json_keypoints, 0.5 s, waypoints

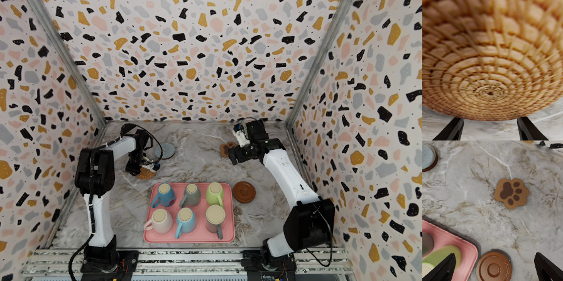R 372 -201 207, 52 24 -82, 42 -91 0, 91. L 408 305 14, 3 27 -96, -99 11 0, 61. Camera -137 -56 886, 65 -2 -76, -1 -100 2
{"right": {"points": [309.3, -230.1, 305.1, 348.6, -150.6, 207.0, 395.1, -251.3, 206.8]}, "left": {"points": [404.2, 272.2, 129.7, 368.2, 309.4, 14.1, 448.5, 300.4, 14.5]}}

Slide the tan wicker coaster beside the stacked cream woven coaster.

{"right": {"points": [309.2, -230.0, 305.1, 348.4, -150.0, 207.0, 395.3, -251.9, 206.8]}, "left": {"points": [398.3, 204.2, 125.0, 354.9, 231.8, 9.2, 436.7, 231.7, 7.4]}}
